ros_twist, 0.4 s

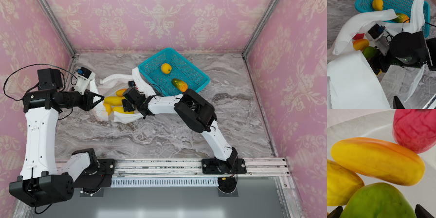R 343 148 36, 58 41 -70, 40 -89 -20, 82. L 228 239 260, 51 -54 -67, -54 -81 25, 27. Camera -164 -15 872, 48 -1 -88, -1 -100 1

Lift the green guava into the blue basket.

right_twist: {linear: {x: 0.002, y: 0.002, z: -0.004}, angular: {x: 0.02, y: 0.00, z: -0.01}}
right_gripper: {position: 0.070}
left_twist: {linear: {x: 0.000, y: 0.000, z: 0.000}, angular: {x: 0.00, y: 0.00, z: 0.00}}
left_gripper: {position: 0.018}
